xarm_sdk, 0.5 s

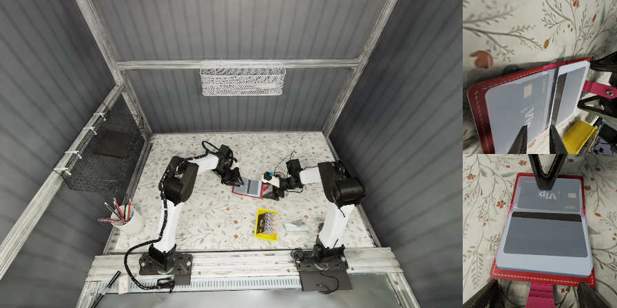R 327 -134 13, 12 77 -62, 99 -17 -1, 74. L 355 -5 30, -14 -64 -76, -9 -75 65, 22. Camera -148 42 876, 64 -1 -77, -2 -100 -1
right.set_servo_cartesian([327.5, -133.7, 13.3, -179.3, -51.3, 79.9])
right.set_gripper_position(655)
left.set_servo_cartesian([355.0, -5.1, 30.2, 139.1, 2.7, -9.3])
left.set_gripper_position(195)

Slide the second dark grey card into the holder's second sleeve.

right.set_servo_cartesian([329.8, -119.1, 12.2, -177.9, -51.3, 79.1])
right.set_gripper_position(659)
left.set_servo_cartesian([355.7, -10.9, 33.9, 138.3, 2.2, -9.6])
left.set_gripper_position(199)
